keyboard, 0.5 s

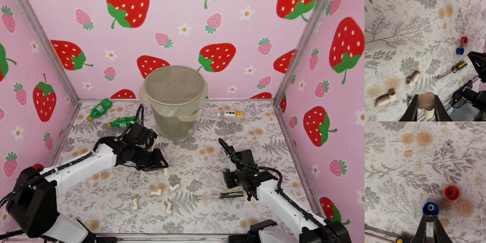R 187 812 396, -16 84 52, 96 0 29, 12. L -84 743 402, 59 80 12, 81 -59 -9, 22. Camera 875, -1 76 64, 100 1 0

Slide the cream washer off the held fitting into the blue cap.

R> a1 f7 i1 x2 L> a131 f42 s20 k3 e14 j24 x10
